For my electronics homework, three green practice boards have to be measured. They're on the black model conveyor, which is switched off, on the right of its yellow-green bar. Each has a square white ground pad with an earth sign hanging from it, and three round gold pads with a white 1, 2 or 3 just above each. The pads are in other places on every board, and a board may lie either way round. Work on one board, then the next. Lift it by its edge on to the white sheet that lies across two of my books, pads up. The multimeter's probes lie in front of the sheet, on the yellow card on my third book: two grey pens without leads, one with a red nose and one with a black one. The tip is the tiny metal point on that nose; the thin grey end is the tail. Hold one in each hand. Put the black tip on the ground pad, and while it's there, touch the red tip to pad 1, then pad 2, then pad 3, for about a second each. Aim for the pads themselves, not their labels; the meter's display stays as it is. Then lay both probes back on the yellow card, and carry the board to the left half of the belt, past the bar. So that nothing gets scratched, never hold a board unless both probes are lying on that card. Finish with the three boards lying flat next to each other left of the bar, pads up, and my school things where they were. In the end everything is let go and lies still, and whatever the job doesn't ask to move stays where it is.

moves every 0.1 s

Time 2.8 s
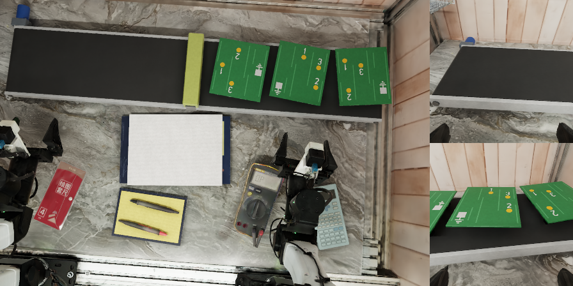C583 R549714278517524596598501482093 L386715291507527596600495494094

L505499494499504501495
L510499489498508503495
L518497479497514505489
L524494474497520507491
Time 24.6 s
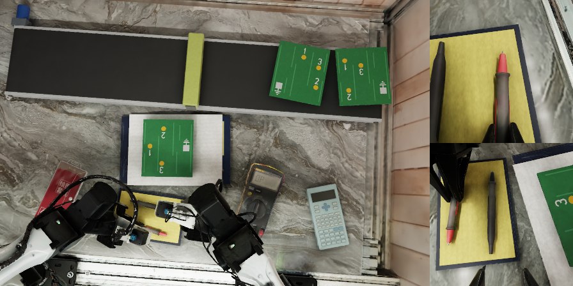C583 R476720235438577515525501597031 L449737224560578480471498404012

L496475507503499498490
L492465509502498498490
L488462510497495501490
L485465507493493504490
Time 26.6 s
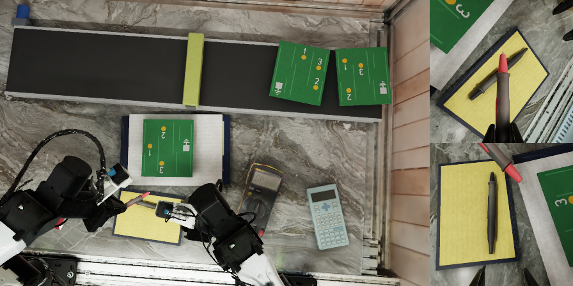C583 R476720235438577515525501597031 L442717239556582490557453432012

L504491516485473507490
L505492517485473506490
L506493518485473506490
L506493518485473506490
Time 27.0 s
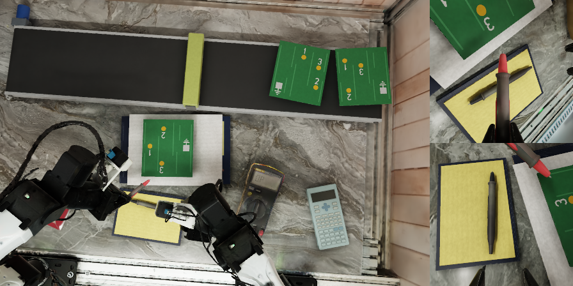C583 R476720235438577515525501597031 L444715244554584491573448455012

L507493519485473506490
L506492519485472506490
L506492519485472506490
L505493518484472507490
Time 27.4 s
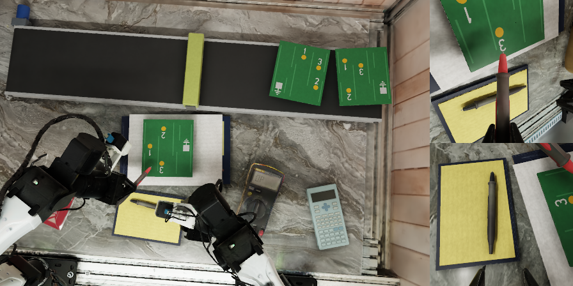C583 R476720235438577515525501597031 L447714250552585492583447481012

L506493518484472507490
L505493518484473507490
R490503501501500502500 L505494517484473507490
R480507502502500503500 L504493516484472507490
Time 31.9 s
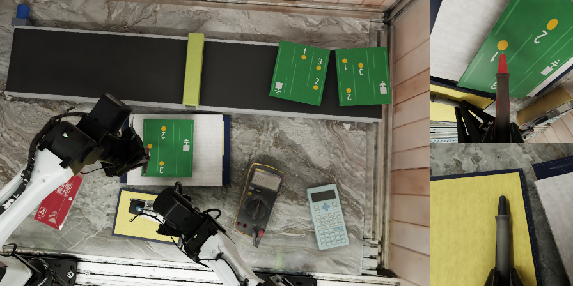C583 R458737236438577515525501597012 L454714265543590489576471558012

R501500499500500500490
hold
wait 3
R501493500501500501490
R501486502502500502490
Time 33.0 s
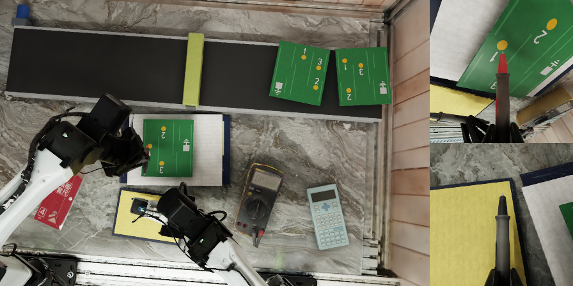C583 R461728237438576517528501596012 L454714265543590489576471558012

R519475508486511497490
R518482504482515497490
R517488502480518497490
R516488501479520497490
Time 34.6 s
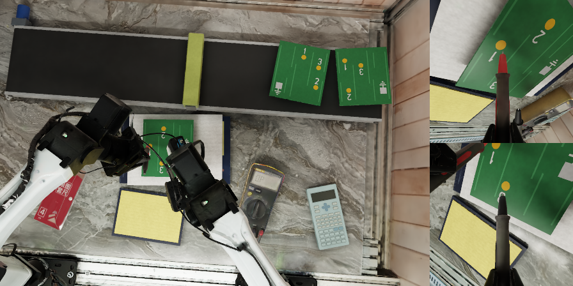C583 R474712249457590507587539529012 L455714265543590489576471558012

R505496513479523499490
R504497513479523499490
R505497513478523499490
R505497513478523499490
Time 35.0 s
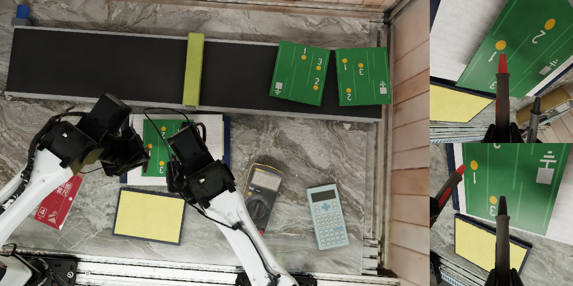C583 R474711255459591502591541502012 L455714265543590489576471558012

R505497512478523499490
R505497511478523499490
R506498510478523500490
R506499508479521500490
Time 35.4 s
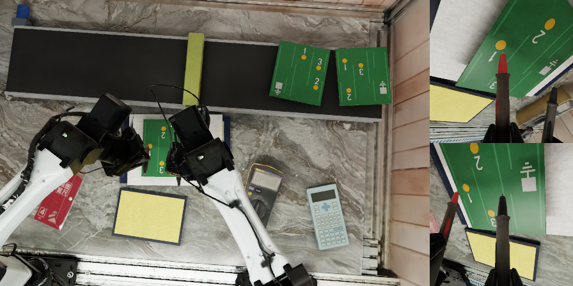C583 R474709261460592498590539478012 L455714265543590489576471558012

R506500504482516500490
R504502502484513499490
R503504501485511499490
R503505501486509499490
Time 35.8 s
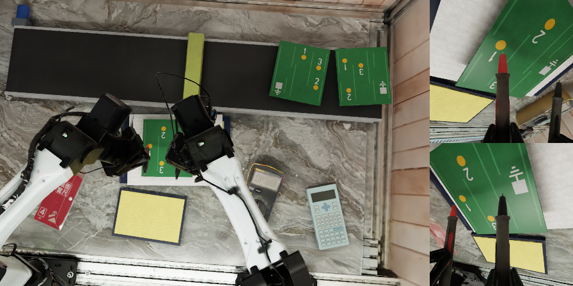C583 R474710264460591492585534460012 L455714265543590489576471558012

R504507500488507499490
R504508498489505499490
R504507497491503499490
R503505498493502500490
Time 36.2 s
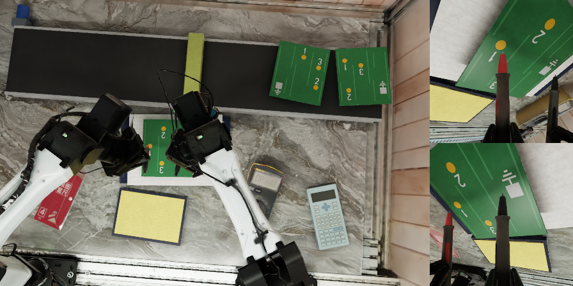C583 R474711265461591490584531455012 L455714265543590489576471558012

R503502498494501500490
R503501498495501501490
R503501498495501501490
R503501498495501501490
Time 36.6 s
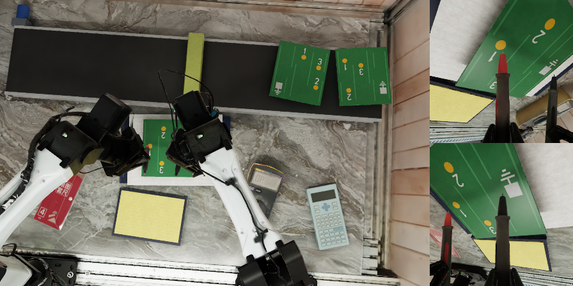C583 R475712264461591488583530453012 L455714265543590489576471558012

R503501499496500500490
R502501499497500500490
R501501498
R501500498
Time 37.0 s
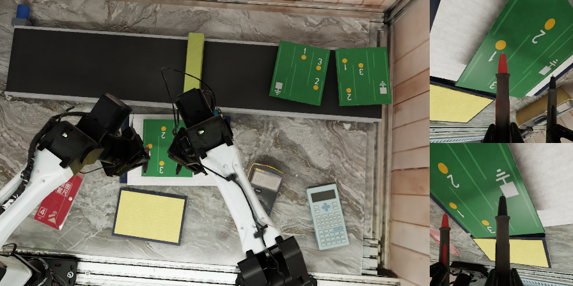C583 R475712264460591486583528452012 L455714265543590489576471558012

hold
hold
hold
hold
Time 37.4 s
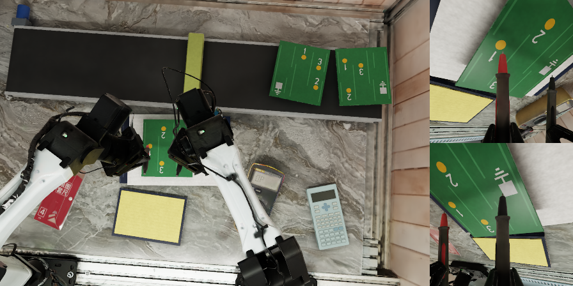C583 R475712264460591485583528452012 L455714265543590489576471558012

R501502499500499499490
R502503498499500499490
R502505498
R501506498498500498490
R502508498497500498490
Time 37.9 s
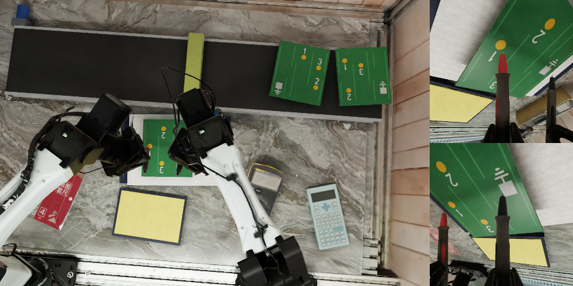C583 R475712264461591485583528452012 L455714265543590489576471558012

R502510498497500498490
R501509499497500498490
R501508499
R501506499
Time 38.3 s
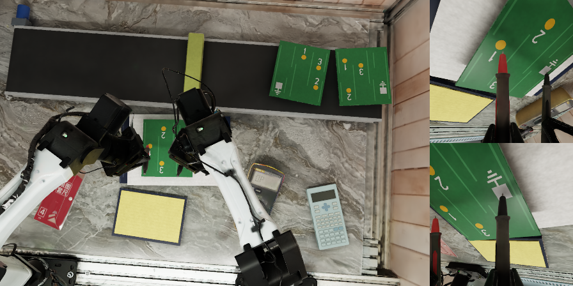C583 R476715264462591482583526451012 L455714265543590489576471558012

R501504499
R501503499
R501503499
R501503499
R501503499
R501503499
R501503499
R501503499
R501503499
R501503499
R501502500
hold
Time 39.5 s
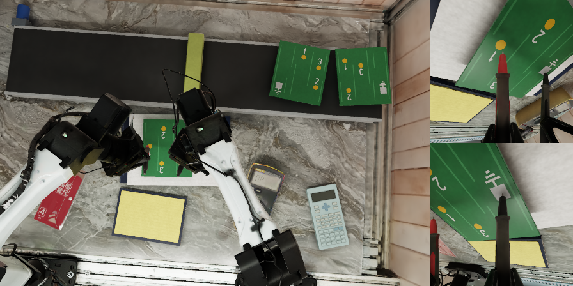C583 R476715263462591482584525451012 L455714265543590489576471558012

hold
R500502500 L502502501
R500503500 L503503502500500499490
R500503500 L503505502
R500503500 L502507502499500500490
R501503500 L502509501
R501503500 L501511500497500501490
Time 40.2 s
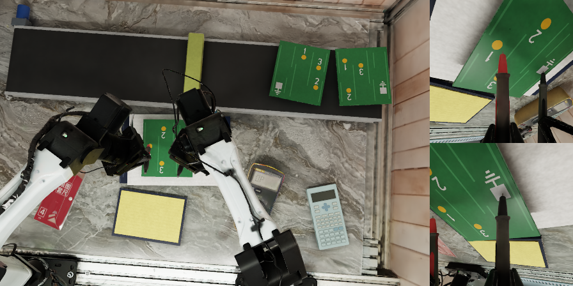C583 R476715263462591482584525451012 L455713266544589489576469558012

R501503499 L501512500497500502490
R501502499 L500514500497500502490
R501502499 L500516500496500503490
R501503499 L500517500496500503490
R501502499 L500517500496500503490
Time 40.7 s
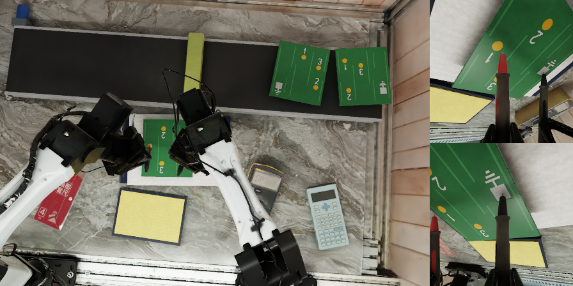C583 R476715263462591482583525451012 L455714266544589489576470558012

R501502499 L500515500497500502490
R501502499 L500513500497500502490
R501502499 L500512500497500502490
R501502499 L500512500497500502490
R501502499 L500512500497500502490
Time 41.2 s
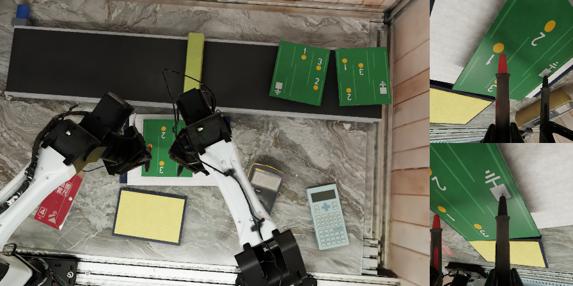C583 R476715263462591482583525451012 L455716266543589488576471558012

R501502499 L499511499497500502490
R501502499 L500506499
R501502499 L500503499
R501502499 L500503499
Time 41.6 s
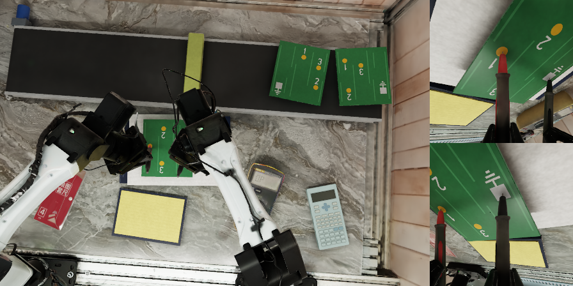C583 R476715263462591482583525451012 L455717266542590486576473559012

R501502499 L499503500
R501502499 L499503500
R501502499 L500496500501500499490
R501502499 L500490499502500498490
R501502499 L501485501503500498490
R501502499 L502480502505500497490
R501502499 L506478508505500497490
R501502499 L510478513505500497490
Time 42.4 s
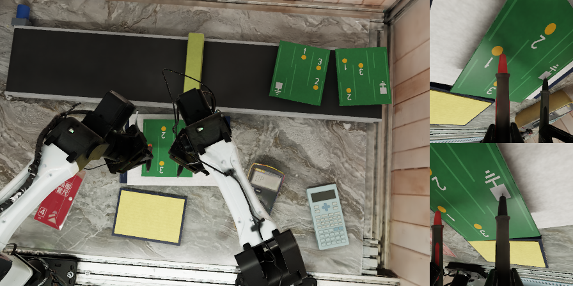C583 R476715263462591482583525451012 L456715267544589488576471558012

R501502499 L513482518504500497490
R501502499 L513492517
R501502499 L509500513498500501490
R501502499 L507501509498500502490
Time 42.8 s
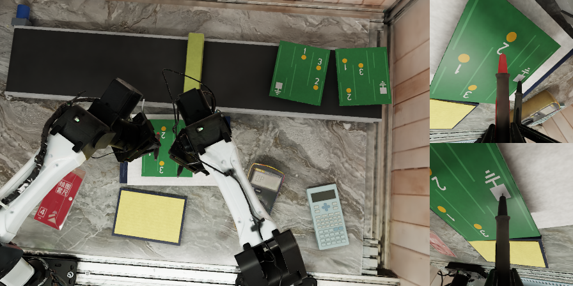C583 R476715263462591482583525451012 L461713274545589490575468557012

R501502499 L505497506
R501502499 L504496504499500501490
R501502499 L503496504
R501502499 L503496503
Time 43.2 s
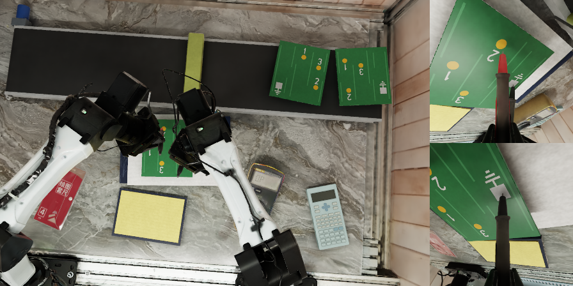C583 R476715263462591482583525451012 L463714276544589489576469558012

R501502499 L502499501499500501490
R501502499 L501500501498500501490
R501502499
R501502499 L500497499
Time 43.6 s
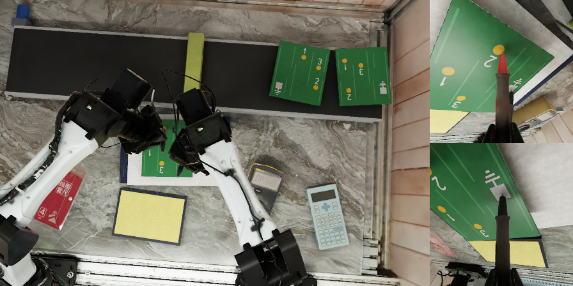C583 R476715263462591482583525451012 L464716277543589488576471558012

R501502499 L499495498
R501502499 L499493499
R501502499 L499493499
R501502499 L499493499
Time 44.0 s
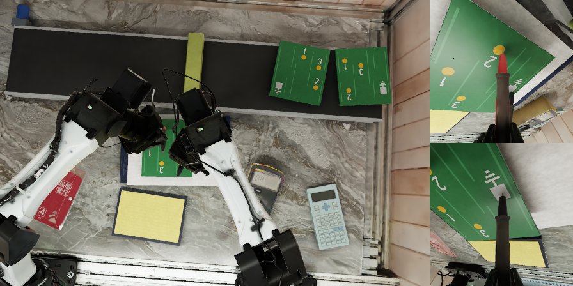C583 R476715263462591482583525451012 L464716277543589487576471558012

R501502499 L499494499
R501502499 L499495499
R501502499 L500494500
R501502499 L500494500
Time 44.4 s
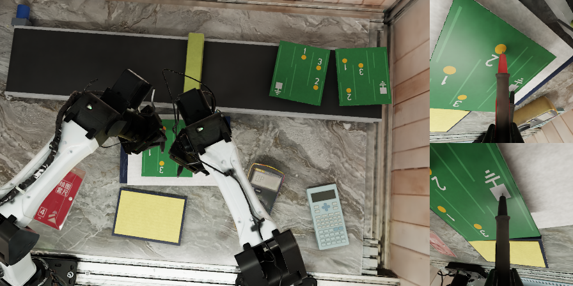C583 R476715263462591482583525451012 L464716277543589487576472558012

R501502499 L500495500
R501502499 L500496500
R501502499 L500496500
R501502499 L500496500
R501502499 L500496500
R501502499 L500496500
R501502499 L500497500
R501502499 L500497500
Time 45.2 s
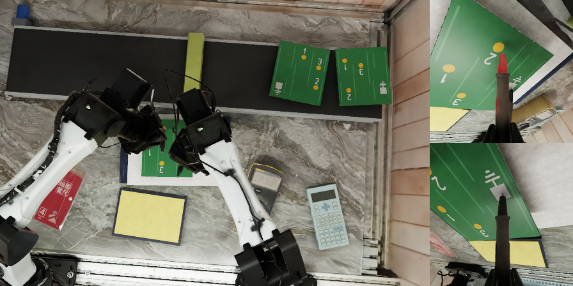C583 R476715263462591482583525451012 L464715277544589488576471558012

R501502499
R501502499
R501502499
R501502499
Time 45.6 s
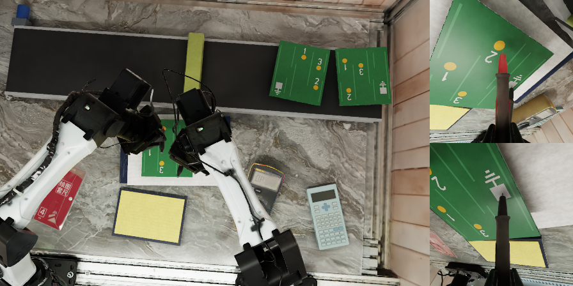C583 R476715263462591482583525451012 L464714277543589487576471558012

R501502499
R501502499 L501504500
R501502500 L501506501
R501502499 L501508501499500501490
R501502499 L501510501
R501502499 L501512501498500502490
R501502499 L501514501
R501502499 L501514501
R501502499 L501514501
R501502499 L501514501
R501502499 L501514501
R501502499 L501513501
R501502499 L501511501
R501502499 L501505501
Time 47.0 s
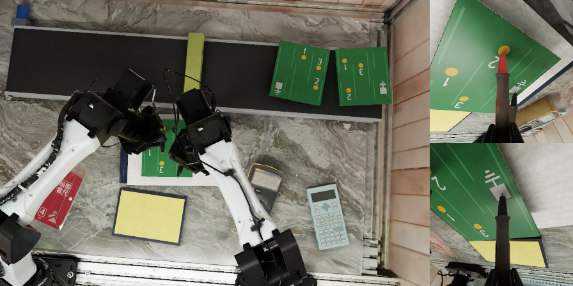C583 R476715263462591482583525451012 L464717277542590486576473559012

R501502499 L501503501
R501502500 L501503501
R501502499 L501503501
R501502499 L501503501
R501502500 L501503501
R501502500 L501496501501500499490
R501502500 L501490501502500499490
R501502500 L501485499503500498490
R501502500 L500480496504500497490
R501502500 L498479483504499497490
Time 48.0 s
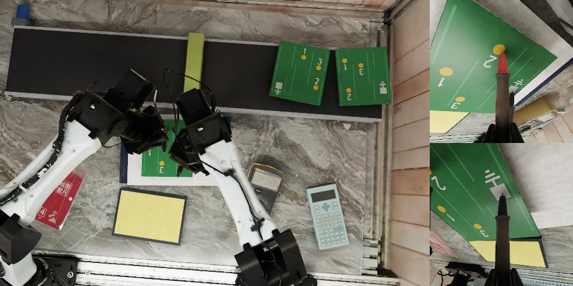C583 R476715263462591482583525451012 L465717277543589487576472558012

R501502500 L495479472504499497490
R501502500 L493479460503499498490
R501502500 L495480461503499498490
R501502500 L496482469503498497490
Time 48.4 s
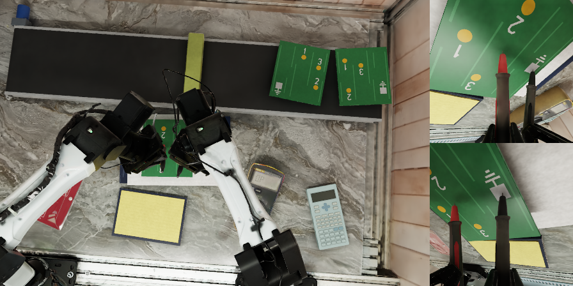C583 R476715263462591482583525451012 L464716265543589486577472557012

R501502500 L496485481503497497490
R501502500 L495487485503497498490
R501502500 L495489487503498499490
R501502500 L494489485502498499490
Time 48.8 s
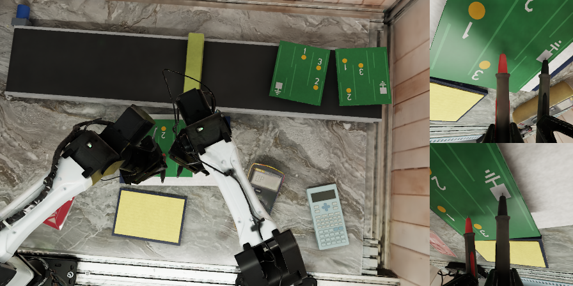C583 R476715263462591482583525451012 L464716260543589487577471557012

R501502500 L494487486
R501502500 L494487488502498498490
R501502500 L494487489502498498490
R501502500 L494489490
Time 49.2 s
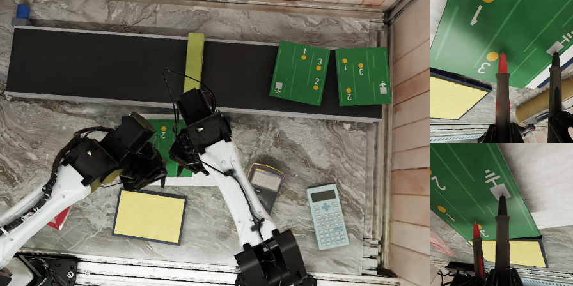C583 R476715263462591482583525451012 L464717257544589487576471558012

R501502500 L494491490501499500490
R501502500 L494492491
R501502500 L494491492
L493491492
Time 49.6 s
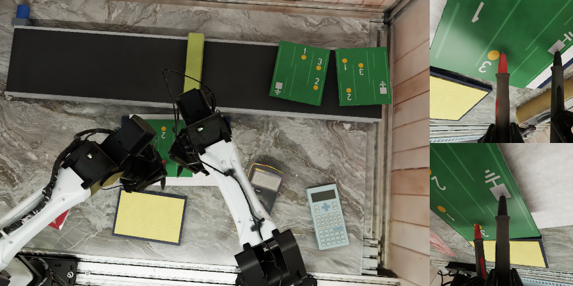C583 R476715263462591482583525451012 L464717256543589488576471558012

L493491492
L493491492
L493491492
L494491493
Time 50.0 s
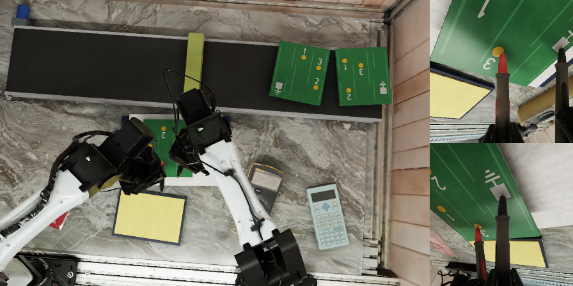C583 R476715263462591482583525451012 L464716255543589488576471558012

L496492497
L497496499
L498500500
hold
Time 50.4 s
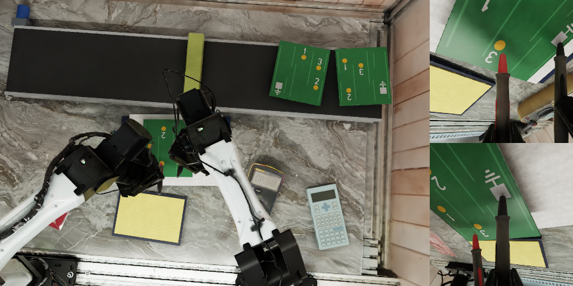C583 R476715263462591482583525451012 L463715254544589488576470558012

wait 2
L501503501
L501505502
L501507502
L501508502499500501490
L502509502
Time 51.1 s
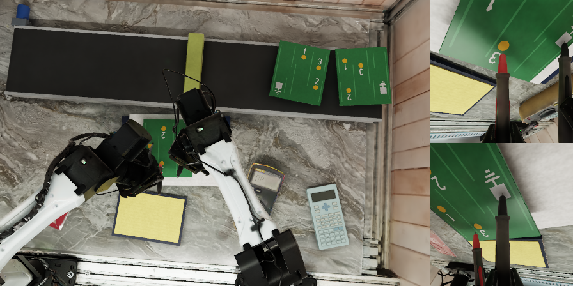C583 R476715263462591482583525451012 L463715254543589487576471558012

L503510502499500501490
L503510502
L503510503
L502510503
L502510503
L503510503
L503510503
L502509503
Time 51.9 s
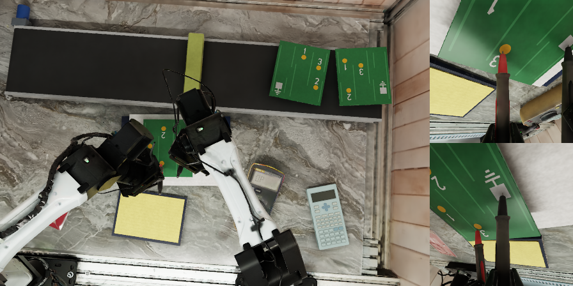C583 R476715263462591482583525451012 L463717254542590487576473558012

L502504502
L502503502
L502503502
L502503502
L502503502
L502499502
L502495502502500499490
R500497500 L502489503503500497490
R500494500501500500490 L502482503505500496490
R500487501503500501490 L502475503506500494490
R500481502505500502490 L502468503508500493490
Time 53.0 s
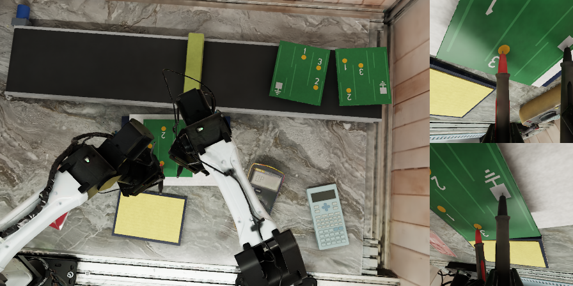C583 R476715263462591482583525451012 L463716254543589487576471558012

R500474502507500503490 L498469499511502495490
R500467501509500504490 L494473493513504498490
R503468496512498503490 L489481486516507503490
R504470490514495502490 L486488481518509506490
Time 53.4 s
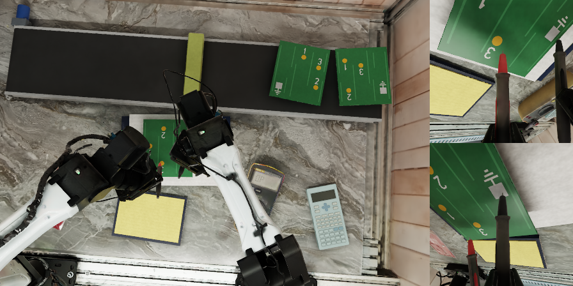C583 R477714262463592485584526452012 L462713252543590494578466553012

R507475483518491500490 L484490481521511508490
R508478481521487499490 L482489483524511508490
R507480478523484498490 L482488486526512508490
R507480479525483498490 L482488487526512508490
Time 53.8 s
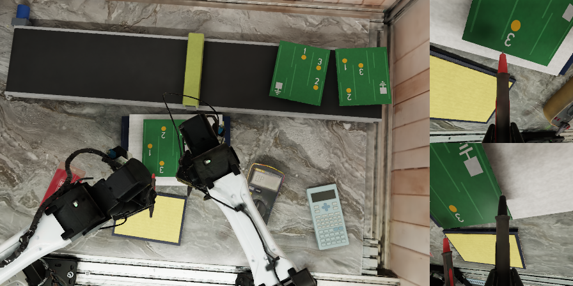C583 R482713253469595492590526465011 L458713244534594505587466536012

R508481481526483498490 L484490490526511508490
R509482481526483497490 L485492491526511508490
R507483483527483497490 L489497493527511507490
R506484484527483497490 L492500494528511506490
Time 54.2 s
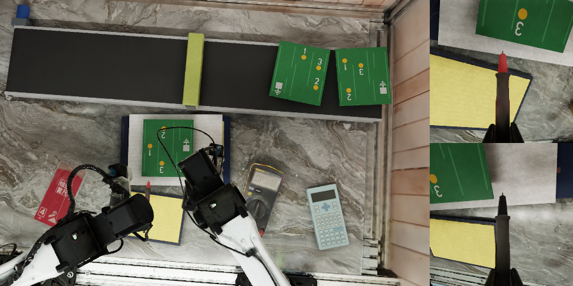C583 R486713243475597503595525483011 L455715238527594518593469520012

R503487487527483498490 L497502497528511505490
R501488489527484498490 L500503499529510504490
R497490493527484499490 L503502501529510503490
R494491495527485500490 L504501501529510503490
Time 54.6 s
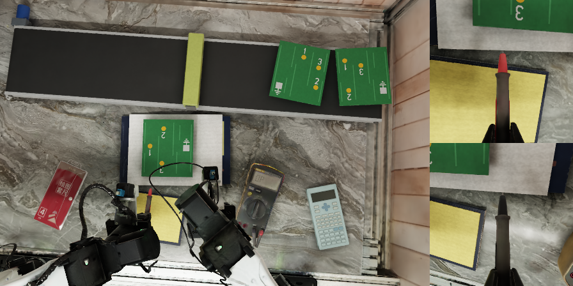C583 R489716233480596519598519508011 L454723232523590537597476498012

R492492497528485501490 L505499502529510502490
R490491498528486501490 L506500502529509502490
R489490498528486501490 L504503503525507503490
R488488501527487502490 L502503505521505504490
